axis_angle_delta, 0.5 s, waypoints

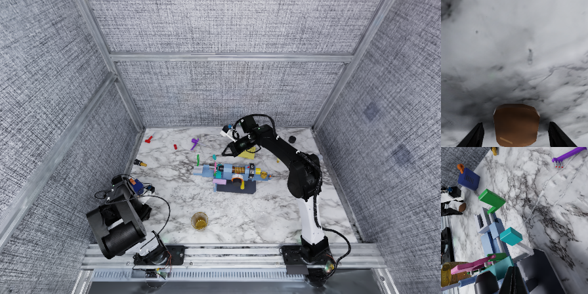R 407 35 164, -2 77 -64, 72 -43 -54, 0. L 164 423 15, -1 0 -100, -41 -91 0, 63. Camera -132 55 878, 63 0 -78, 0 -100 0

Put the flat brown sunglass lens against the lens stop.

right position: 0.0 0.0 0.2; rotation: -0.20 -0.25 -0.95 0.3
left position: 0.0 -0.1 -0.1; rotation: -0.23 0.34 -0.91 0.3; gripper: 2.5
